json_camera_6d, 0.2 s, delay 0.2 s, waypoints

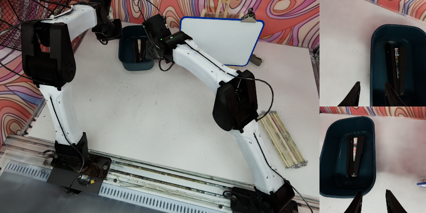R -11 -222 819, -14 -22 97, 99 4 15, 38. L -186 -297 864, 10 -4 99, 99 -13 -10, 37. Camera 716, 0 -51 -86
{"right": {"position": [-0.011, -0.222, 0.819], "rotation": [0.069, -0.975, -0.213, 0.988, 0.037, 0.152], "gripper": 0.038}, "left": {"position": [-0.186, -0.297, 0.864], "rotation": [-0.138, -0.990, -0.025, 0.986, -0.134, -0.103], "gripper": 0.037}}

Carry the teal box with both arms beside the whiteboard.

{"done": true}
